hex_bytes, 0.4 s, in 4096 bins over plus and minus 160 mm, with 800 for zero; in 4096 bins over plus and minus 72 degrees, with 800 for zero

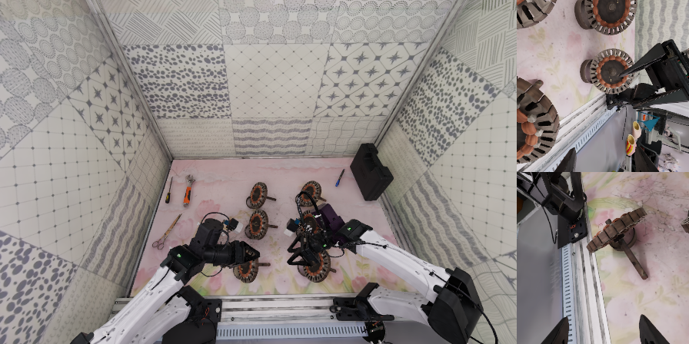R 111 741 233, -78 59 -21, 16 52 84, 54. L -24 713 223, 84 54 11, 54 -84 -6, 48. Camera 906, 0 77 63, 100 0 0

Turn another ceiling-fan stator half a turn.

616979BE581A7F87ED6C387B4797837EE8403247B4
